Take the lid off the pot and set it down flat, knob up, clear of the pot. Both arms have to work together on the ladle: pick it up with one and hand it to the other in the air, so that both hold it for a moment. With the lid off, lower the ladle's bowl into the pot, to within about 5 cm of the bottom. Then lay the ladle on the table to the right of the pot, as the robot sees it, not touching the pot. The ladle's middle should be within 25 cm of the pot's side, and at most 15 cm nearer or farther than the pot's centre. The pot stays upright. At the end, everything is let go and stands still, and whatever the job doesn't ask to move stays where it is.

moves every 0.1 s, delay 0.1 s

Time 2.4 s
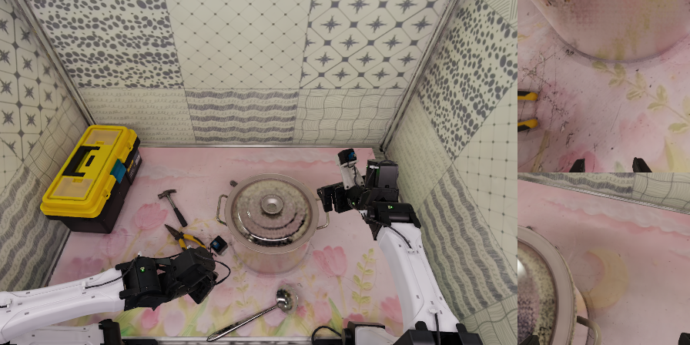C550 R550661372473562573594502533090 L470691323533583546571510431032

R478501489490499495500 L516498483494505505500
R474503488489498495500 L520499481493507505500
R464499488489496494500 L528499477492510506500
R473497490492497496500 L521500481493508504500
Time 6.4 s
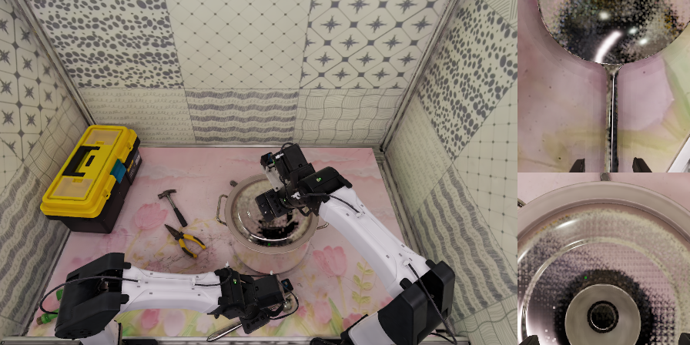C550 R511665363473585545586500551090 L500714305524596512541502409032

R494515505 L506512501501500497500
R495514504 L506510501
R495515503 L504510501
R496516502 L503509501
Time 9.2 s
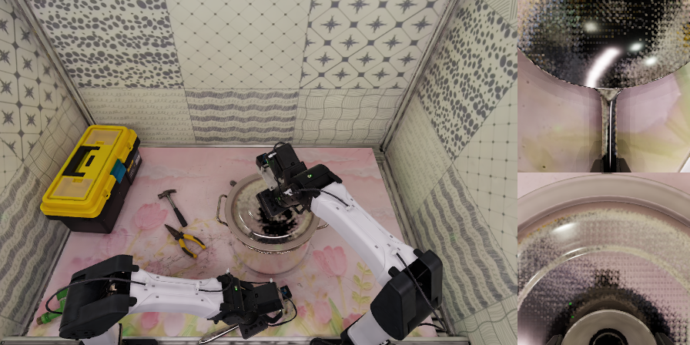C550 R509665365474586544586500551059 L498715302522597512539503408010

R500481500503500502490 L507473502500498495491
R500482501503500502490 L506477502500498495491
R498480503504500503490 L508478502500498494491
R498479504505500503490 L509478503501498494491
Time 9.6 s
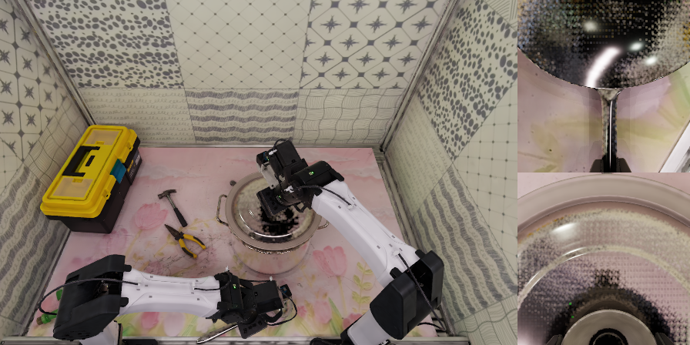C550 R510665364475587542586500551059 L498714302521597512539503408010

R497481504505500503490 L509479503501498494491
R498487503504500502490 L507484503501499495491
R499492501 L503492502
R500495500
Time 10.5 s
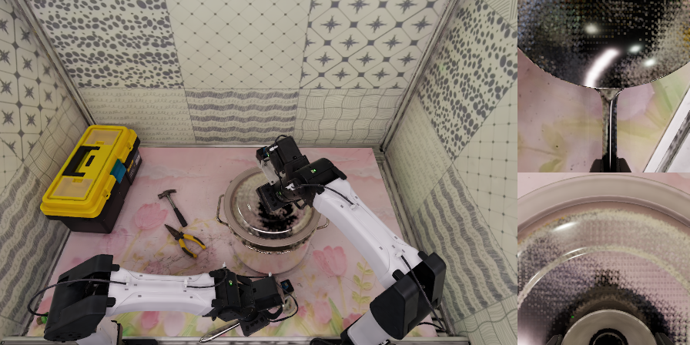C550 R509662365473585545586500551059 L500708303527596513540501408010

R500497500
R500497500
hold
hold
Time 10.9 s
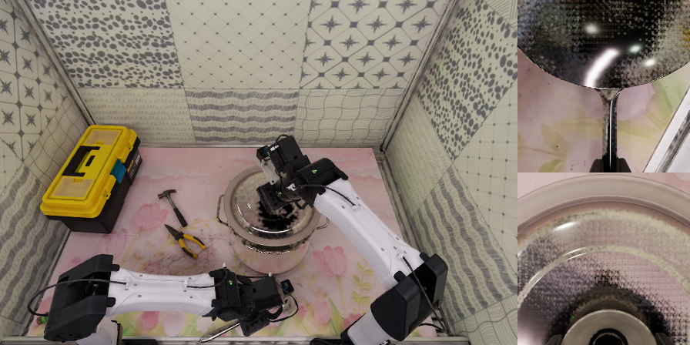C550 R509661365473585546586500551059 L500708303527596513540501408010

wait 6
R510497511501503501490 L493491496500495499491
R520494522502506502490 L487480493500490497491
R525492529503507503490 L482472490500487496491
R529492536503508503490 L477465491501485494491
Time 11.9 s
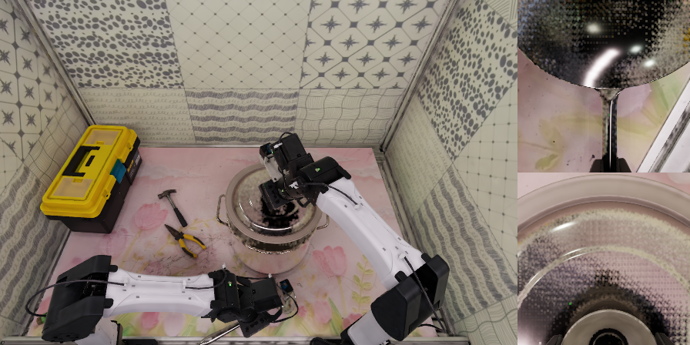C550 R514658369474583550589500546059 L499705301528595513545499411010

R527495536503506502490 L473466494501483495491
R524499537501505502490 L470470496501481497491
R524504538500504502490 L470474498501480498491
R524506538499503502490 L470475500501480498491
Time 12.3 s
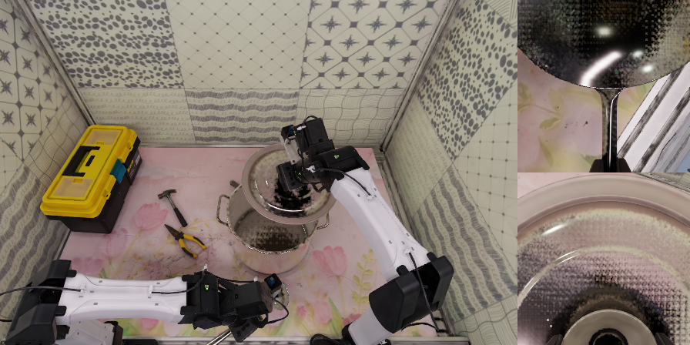C550 R523653379477580556593500538059 L495694298534593516555495417010

R525506538500502502490 L472475502501480498491
R525505538500501502490 L474474505501480497491
R525506538500500502490 L476473507502480496491
R524507538499500503490 L479470509502481495491
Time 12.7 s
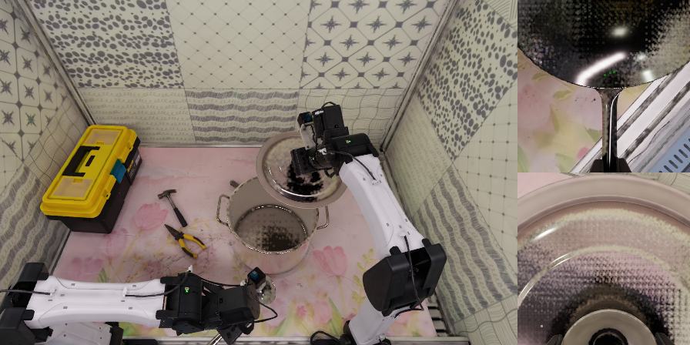C550 R534652391480578560595501531059 L488687297533592522570492429010

R524510537498499503490 L481468512502481494491
R525513537497498502490 L482469515502481494491
R525516534496497502490 L482471517503480495491
R525522533495497502490 L483474520503480496491
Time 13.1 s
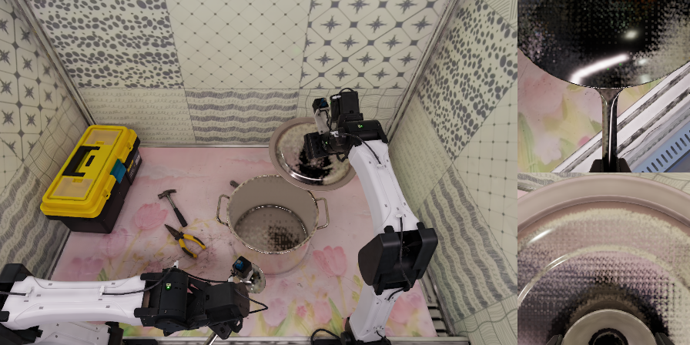C550 R542650403480575563596502528059 L485680299534590526579487440010

R524526531494497502490 L483475525503480496491
R523529531493498501490 L483476528503480495491
R520535531493499501490 L484476531503480495491
R517540529493501500490 L485476533503480495491
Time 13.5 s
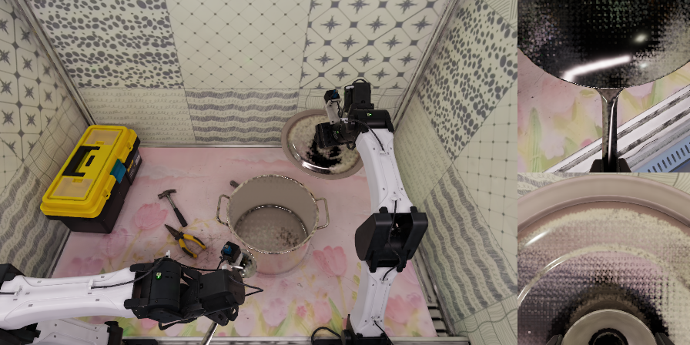C550 R552653414481575563597502526059 L483674304533589531587484454010

R515544526492502500490 L487477533503481495491
R511549525492505499490 L487480536502481495491
R510552524493507498490 L488483538502482496491
R509554522494509498490 L489484538502482497491
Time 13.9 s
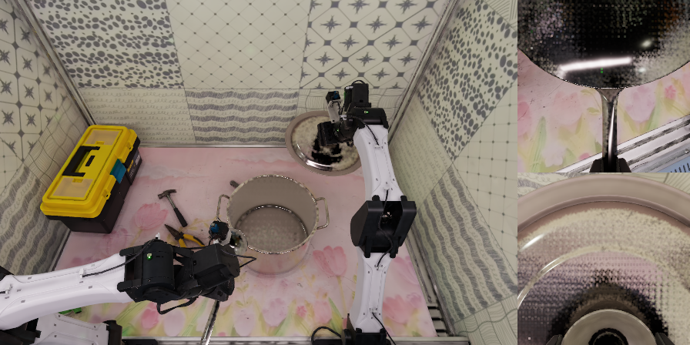C550 R556662422485578561597502523059 L481667314532587537593478471010

R505557521495510498490 L491486538502483498491
R501563519494510499490 L491488539501483498491
R495566517493510499490 L490488540501483498491
R492568514493508500490 L490488541501483497491
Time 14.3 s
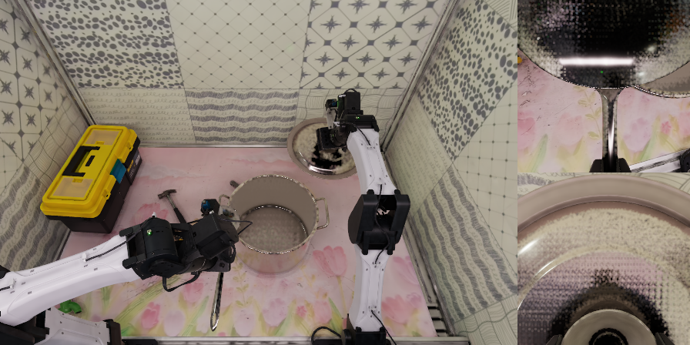C550 R557675427493580560599499513059 L479663328528586543596474491010

R492568511494507500490 L491488541500484497491
R493567509494507500490 L491489542500484496491
R495565508495506501490 L492489542500484496491
R496564507495505501490 L492490541499484496491
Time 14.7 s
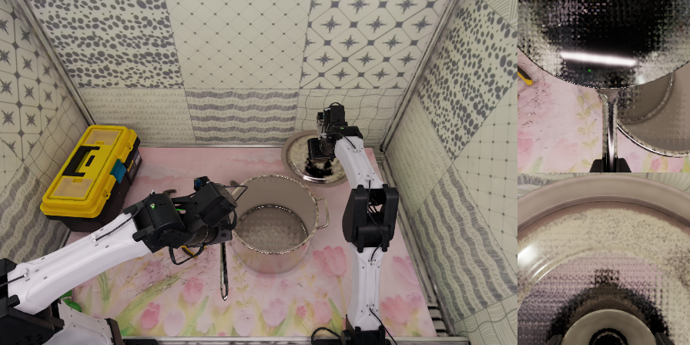C550 R554688429496582557600499509059 L478660341524585547595470505010

R497564504495503501490 L493490541499485496491
R498559503496503501490 L493490542499485495491
R499554501496502501490 L492491541498484495491
R499549500497501500490 L492491539498485496491
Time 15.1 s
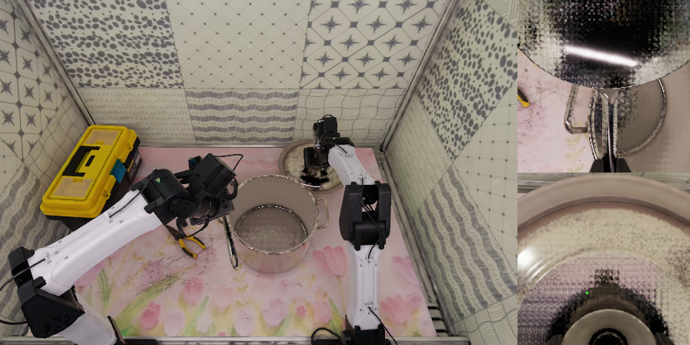C550 R553700430497583556600500506059 L477657355520584551591465521010

R499539500497501500490 L493494525499489497491
R500534499497501500490 L493497520498491498491
R500531498496501500490 L493497517498491498491
R500532497495501500490 L494495522499491498491
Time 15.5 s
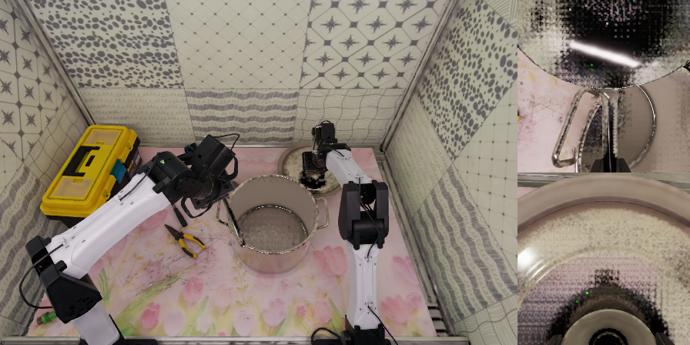C550 R552705431497582557600499505059 L476655365517584552587462532010

R501533495494501500490 L493497520499492498491
R500534494494501500490 L493499514499493499491
R501533493494500500490 L494499511499494499491
R500532493494500500490 L495498509499495500491
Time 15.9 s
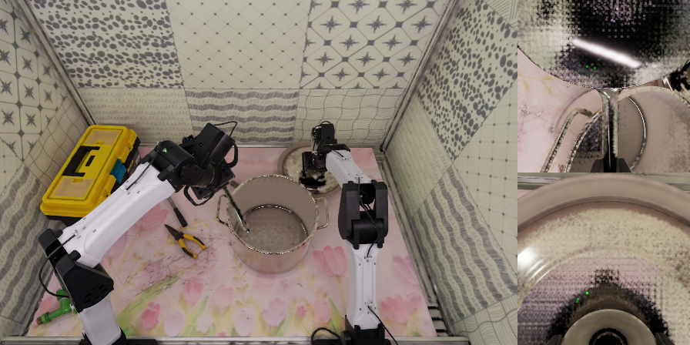C550 R552705432498582558600499505059 L475654372516583553583460539010

R500532493494500500490 L495498510499495500491
R500531494494500501490 L494499508499496500491
R501534493494500500490 L493501504499497500491
R500537493494500500490 L494501501
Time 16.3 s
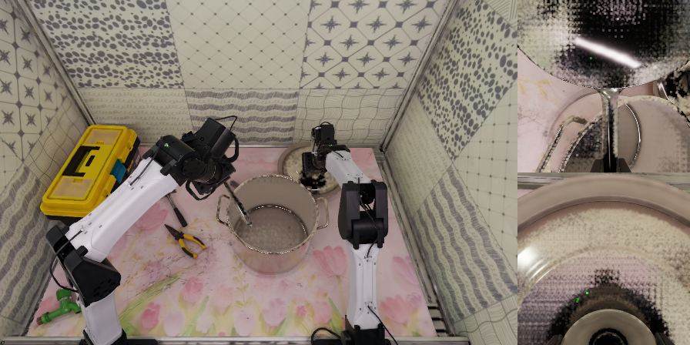C550 R552706432498581558600499505059 L475653374515583553582459541010

R500537493493500500490 L495500500
R501534493493500500490 L495500500
R501532493494500500490 L495500500
R500529493494500501490 L496500500
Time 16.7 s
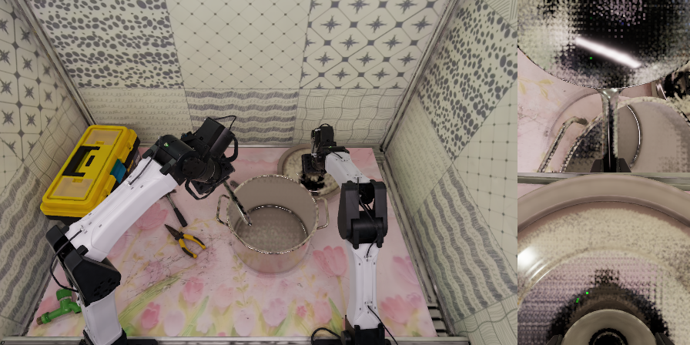C550 R552708432498582557600499505059 L475653374515584553581459542010

R500528493494500501490 L497500500
R500528493494500500490 L498500500
R501526493494500500490
R501520494495500500490
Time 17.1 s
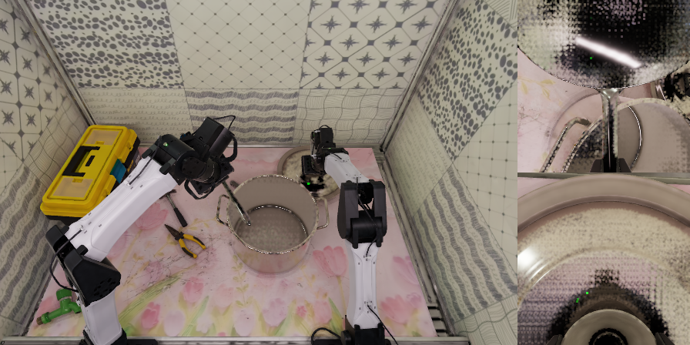C550 R552711431498583556600499505059 L474653374514584552581459542010

R500510496
R501503498
R501503497
R501503497
R501503498
R501503498
R501503498
R501503498
R500503498
R500503498
R500503498
R500503498
R500503498
R500503498
R500503498
R500503498
R500503498
R500503498499500500522
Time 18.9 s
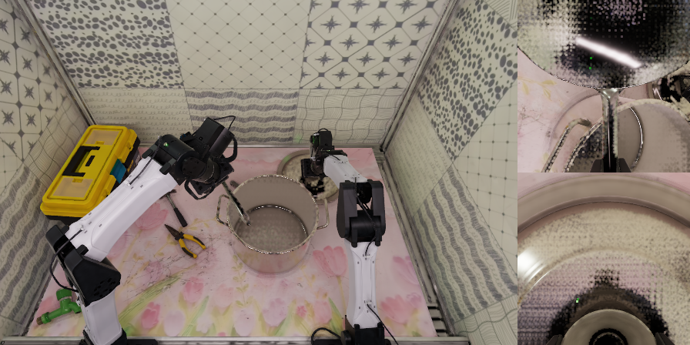C550 R552714431498584554600499505059 L474654374514584552581460543010

R500503498499500500522
R500503498499500500519
R500502498
R500502498
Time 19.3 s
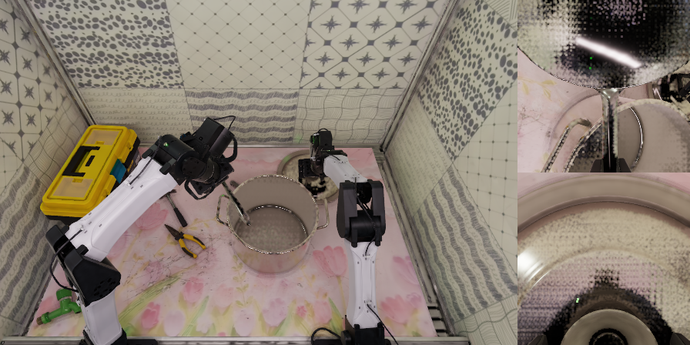C550 R552714431498584554600499505080 L474654374514584552581460543010

R500502498
R500486495
R500470491
R499452485
R497433479
R493415475504500500500
R492420485508500501500
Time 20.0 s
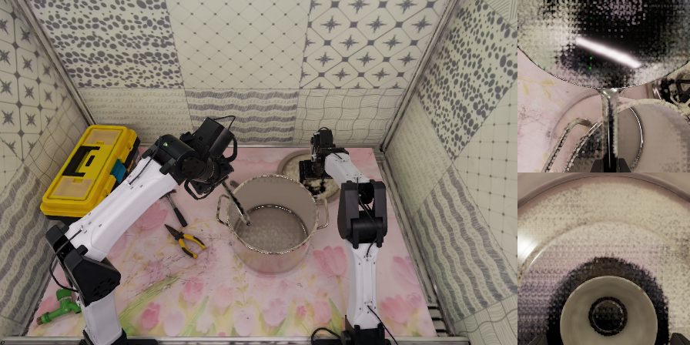C550 R552711425498588547600500505080 L474653374514584552581460543010

R489418482509500501500
R487427471507500501500
R486433459504500500500
R483432451505499499500
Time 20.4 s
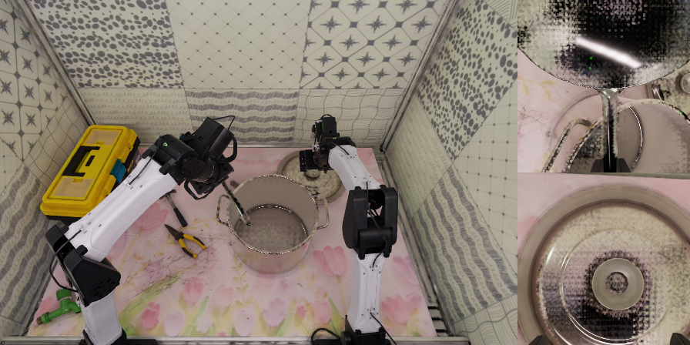C550 R548690417497586551600500507080 L474653374514584553581460543010

R482428450507499499500
R482431448509498499466
R482436447509498499466
R484447450509498499483
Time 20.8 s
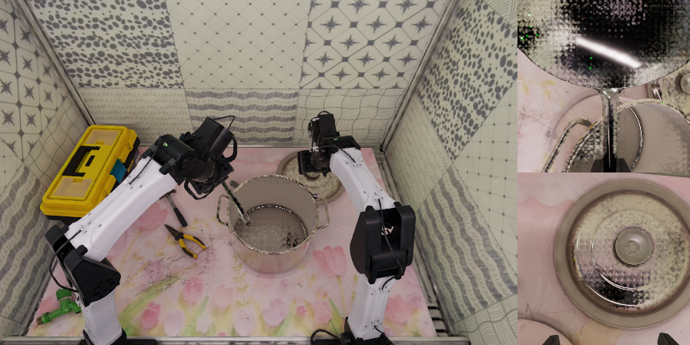C550 R542675403496584554599499510055 L474653374514584553581460543010

R485454456509498498500
R487460460509498498500
R494469474507499499500
R493470473508499499500
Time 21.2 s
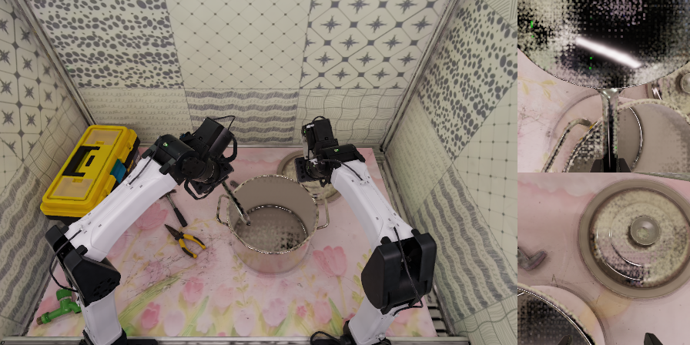C550 R535665388494582558599496516047 L474653374514584553581460543010

R491469470509498498500
R486467462511496498500
R490467472511497499500
R492467473512498499500
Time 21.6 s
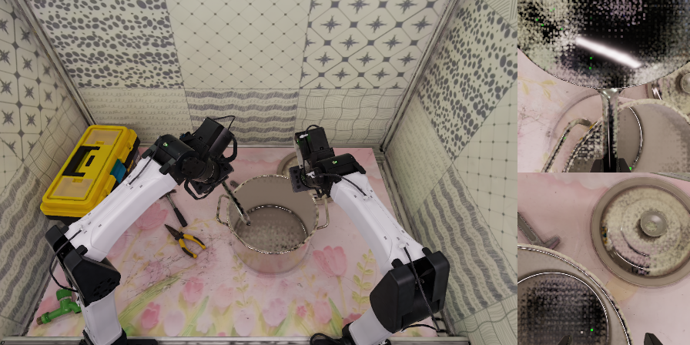C550 R531662380493580560597493521047 L474653374514584553581460543010

R491471472512497498500
R486473464512495497500
R490472474511497499500
R493470475513498500500
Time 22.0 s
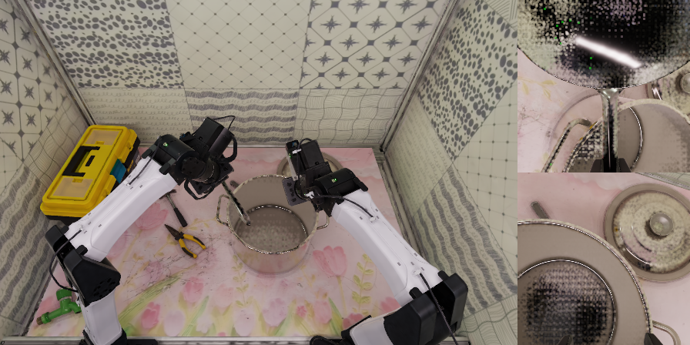C550 R526658370491577564595488528047 L474653374514584553581460543010

R492474472513498499500
R487475464513496498500
R491474475512498500500
R494474476512500501500
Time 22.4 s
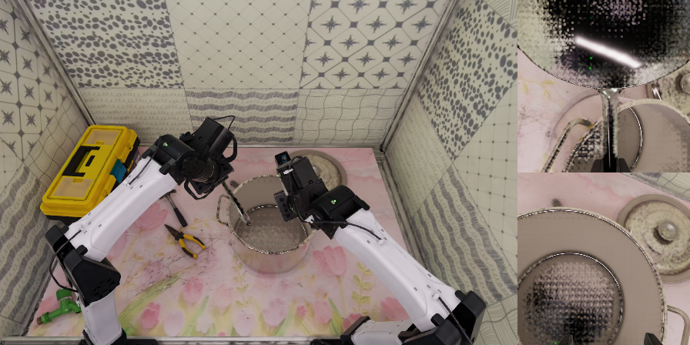C550 R520655360489572568592482535047 L474653374514584553581460543010

R493478473512500500500
R488479465513498499500
R495479474511499501500
R497479477513501501500
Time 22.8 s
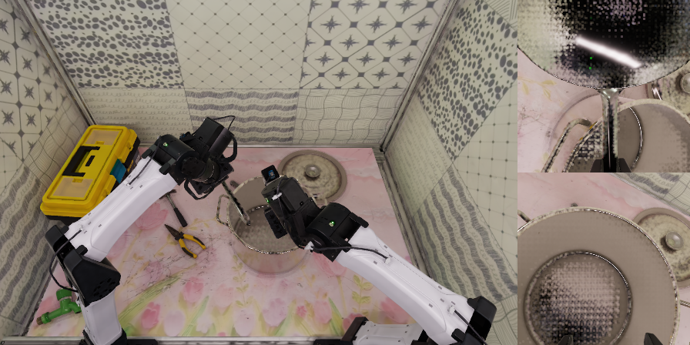C550 R513652350485568572588476540047 L474653374514584553581460543010

R494481476514501500500
R485482468515498500500
R481484470516497500500
R485485477517498501500
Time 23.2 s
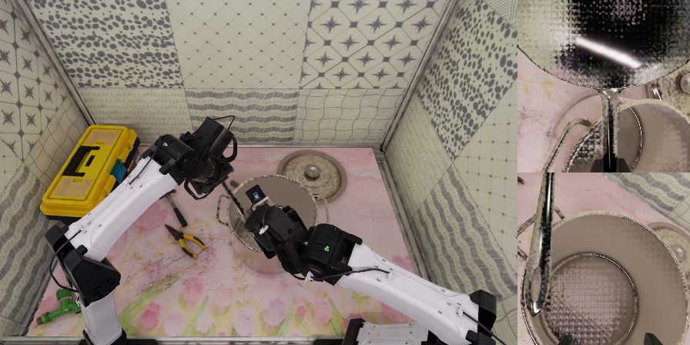C550 R506651340482561577583468545047 L474653374514584553581460543010

R487485483516500502500
R491482490514501505500
R491483500512502506500
R491488506511502506500
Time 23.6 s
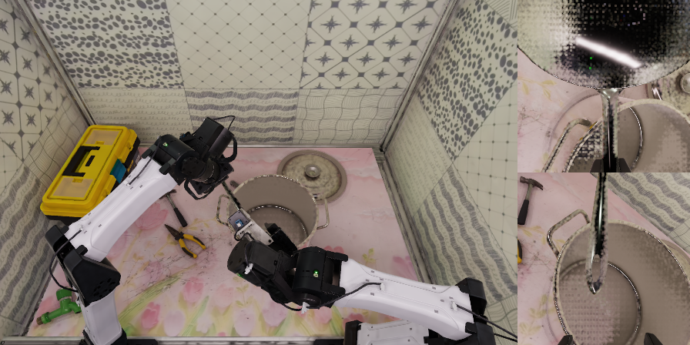C550 R500652333479554581578460547047 L474653374514584553581460543010

R490491508509501505500
R489490507509500505500
R489488506508500505500
R491487505508500505500
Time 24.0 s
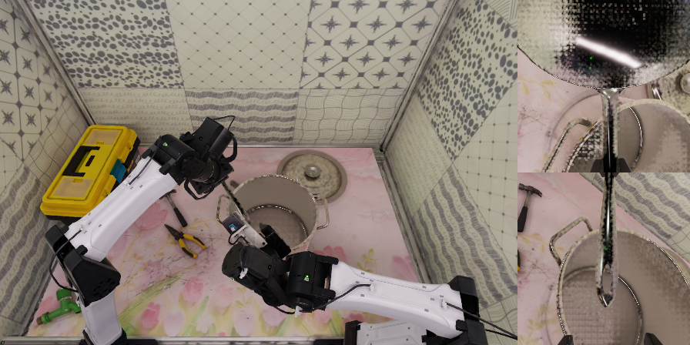C550 R497654334478550584578457545047 L474653374514584553581460543010

R491487504507500505500
R492488504507499504500
R493488504506499504500
R496488503506500504500
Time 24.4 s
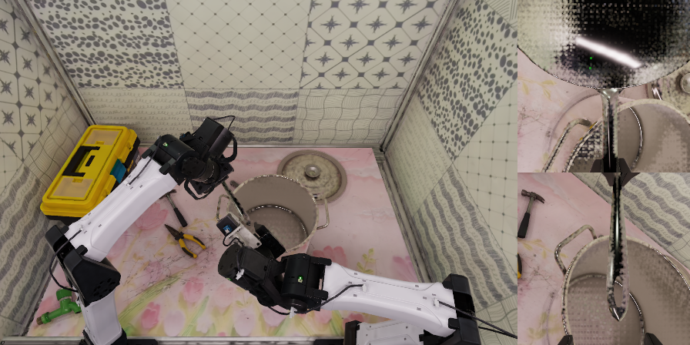C550 R494655335477547585577456546047 L474653374514584553581460543010

R498486502505501505500
R500486502504501505500
R500486502504501505500
R501486502504501504500
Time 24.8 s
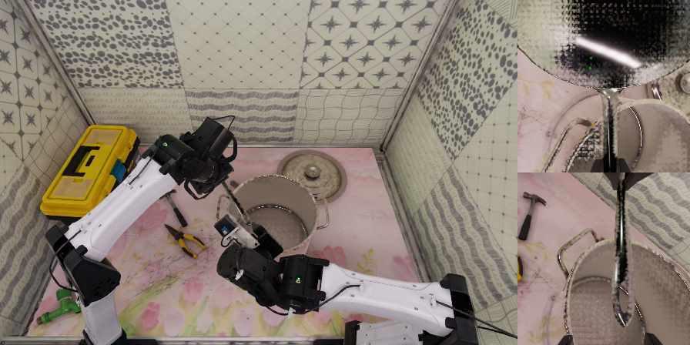C550 R493655336476546585577456546047 L474653374514584553581460543010

R501486502504501504500
R502488501503501504500
R502490500502501504500
R502491500502501503500
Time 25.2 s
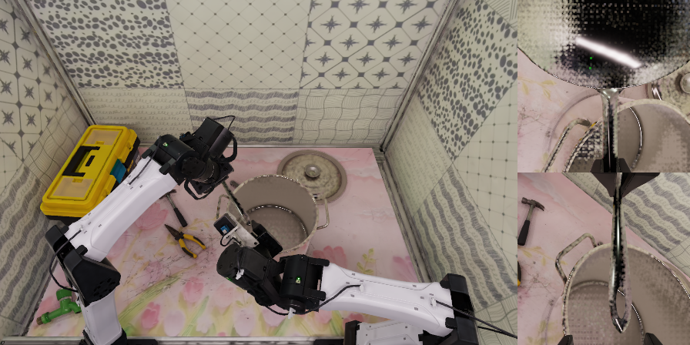C550 R493654336476544586578456544047 L474653374514584553581460543010

R502494500
R501497500
hold
hold
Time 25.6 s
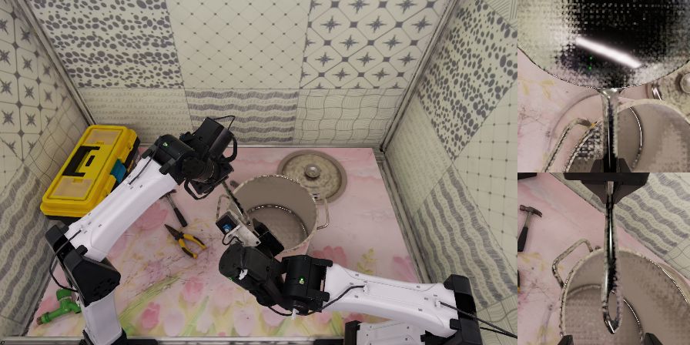C550 R493652336476542587579457543047 L474653374514584553581460543010

hold
R498504509
R497509519
R496509518
R494512519
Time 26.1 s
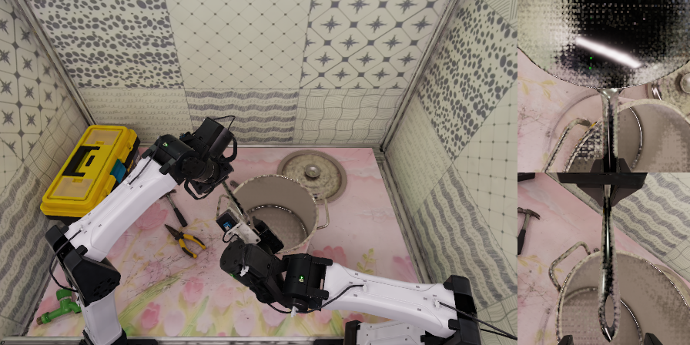C550 R494652339476541588580457542047 L474653374514584553581460543010

R490512517
R489514516499498499500
R490515516
R490513513
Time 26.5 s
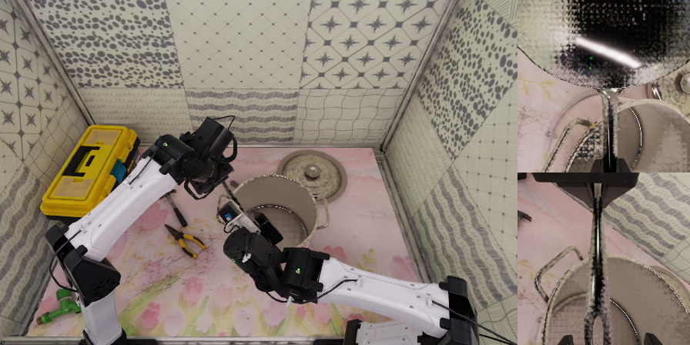C550 R493654344477540589580457541047 L474653374514584553581460543010

R491512512
R492511510498498499500
R492512509498498499500
R492513509498498499500
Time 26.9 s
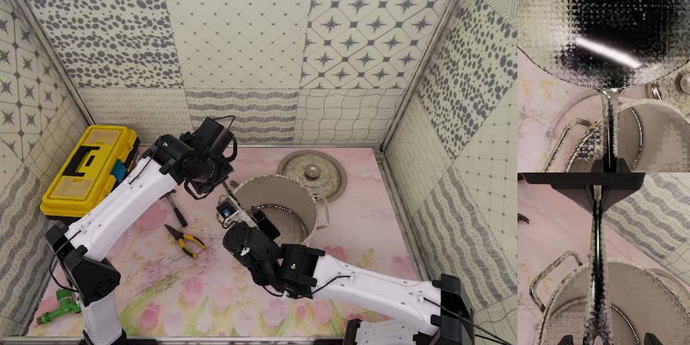C550 R492655347477540589581457540047 L474653374514584553581460543010

R492513510498498499500
R493513510498498499500
R493511507498498499500
R494510504498498499500
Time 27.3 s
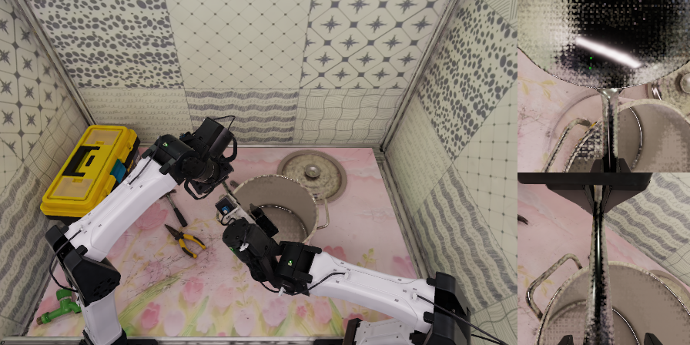C550 R492656350477540589581457540047 L474653374514584553581460543010

R495509503498498499460
R495510503498498499460
R495510502498498499475
R497509503498499498482 L498501499
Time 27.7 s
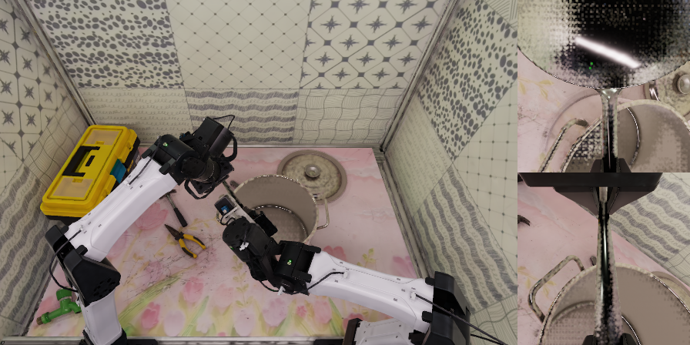C550 R491656350476540588580457541019 L474653375515583553580459543010

R497509502498499498482 L499501499
R498509502498499498482 L500501498
R500508501498499498490 L501501497
R501508500498499497490 L501500498
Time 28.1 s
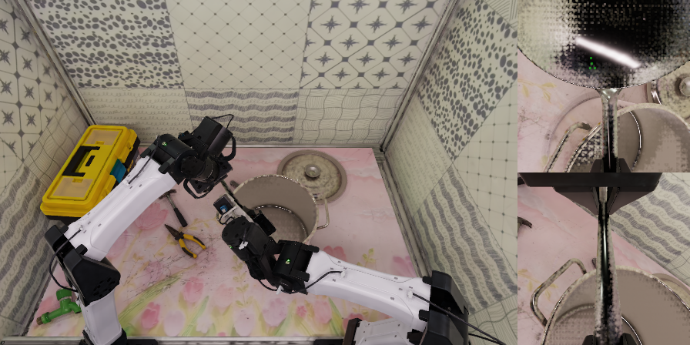C550 R490656351475540588581458542019 L473653375513584553580459544010

R502508499498500497490 L502500498
R502507499498500497490 L502500498
R502507499498500497490 L502500498
R502507499498500497490 L502500498
R502507499498500497490 L502500498
R502507499498500497490 L502500498
R502506499498500497490 L502500498499501500521
R502506499498500497490 L502500498499501500521
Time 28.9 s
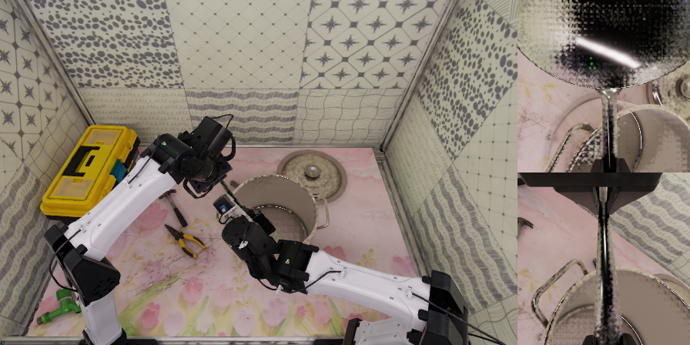C550 R490657350475540588580458542019 L473653375513584553580460544012

R502505499 L502499499500500500517
R498487500503500505490
R495473502506501511490 L498501503
R495472503507501511490 L498501503
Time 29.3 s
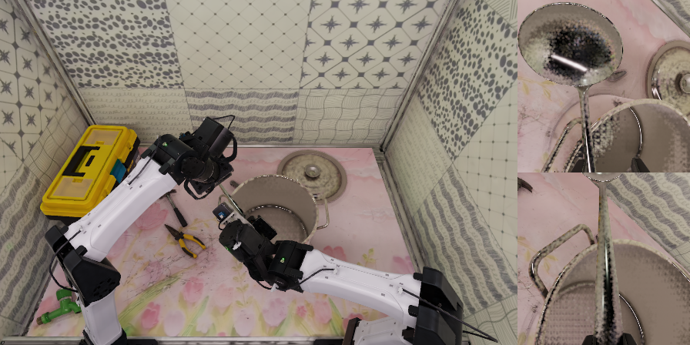C550 R492665350479549585574452546019 L474653374514584553581460543030

R495473503507501511490 L492490494500500501500
R496476504506501509490 L487480485
R497483503504502506490 L488480485
R512489498498501501490 L477484485500501501500
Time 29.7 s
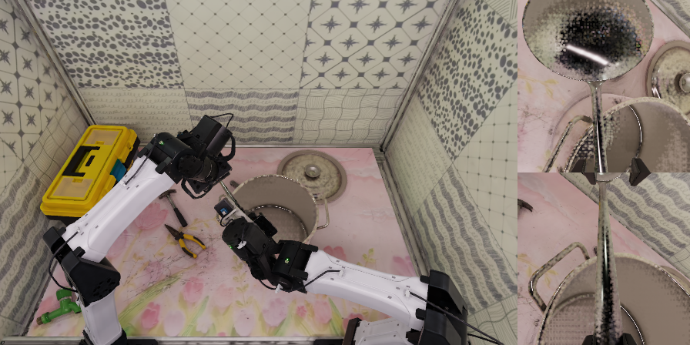C550 R491660350476544587578456544019 L473650373514584553581460543030

R527492492492500497490 L468489486501502502500
R537494487488499495490 L465495486500503503500
R542497484484498494490 L460500493500503503500
R543505481481496492490 L459506498500504503500
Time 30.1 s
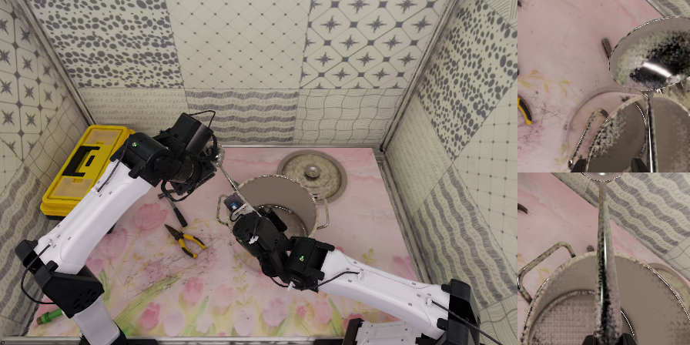C550 R498654349477546586579458544019 L464645368514583554582460541030

R540513480480495490490 L463511501500504502500
R540516478478495489490 L465511506501505501500
R539516476477494488490 L466509511502505500500
R536514476478493489490 L468509513502505500500
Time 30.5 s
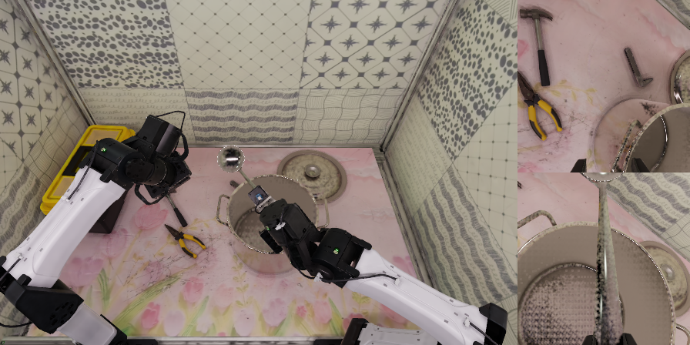C550 R511651346479558579578461549019 L449647367512584552583463541030

R535514476478492489490 L468510516502506501500
R534515475477491489490 L469510517503507502500
R531514476478491490490 L470510517503507502500
R527517478476491489490 L482507512503506501500
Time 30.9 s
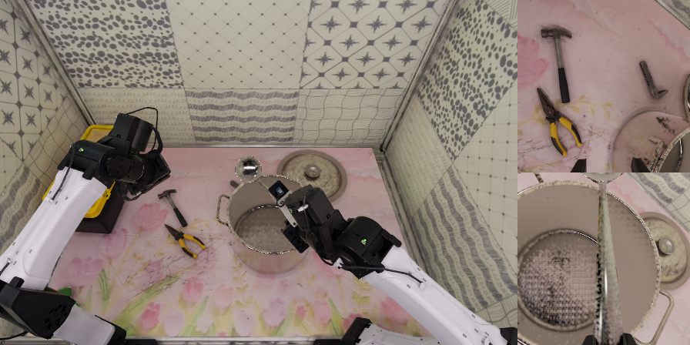C550 R523651343482570569575465556019 L436650371511584552584464540030

R525519479473490489490 L495503508503506500500
R517525485471490488490 L503501504502505499500
R510531490469489488490 L504501503502503499500
R502537493468489488490 L503501503
